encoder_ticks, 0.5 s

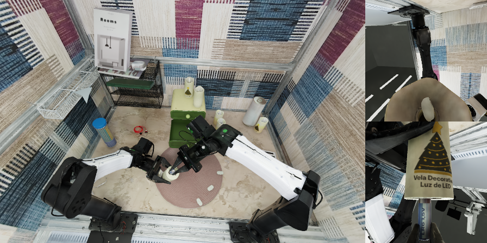R joints 49 90 90 -61 -48 99, 140 45 272, -37 72 -59, -68 -64 -35, 13. L joints -22 83 39 -28 85 -99, 161 64 166, -33 -94 -7, 93 -34 14, 52. Camera -99 6 817, 66 3 -75, 7 -100 1
2602,3073,3071,1349,1506,3172,13,1803,2991,2492,1730,3014,924,52

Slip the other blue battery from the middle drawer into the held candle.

2601,3084,3033,1403,1508,3170,0,1803,2985,2480,1756,3010,899,11
